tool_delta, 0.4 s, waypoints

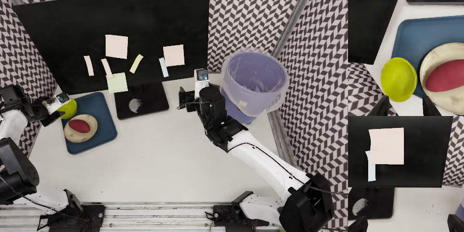R 80 566 493, -21 26 94, 98 0 21, 92. L -470 711 499, 17 72 67, 55 50 -67, 41. Camera 861, 1 84 55, 100 -1 0

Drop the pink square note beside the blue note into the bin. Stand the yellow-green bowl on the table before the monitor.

R552451525507492497500 L471488490466477547499
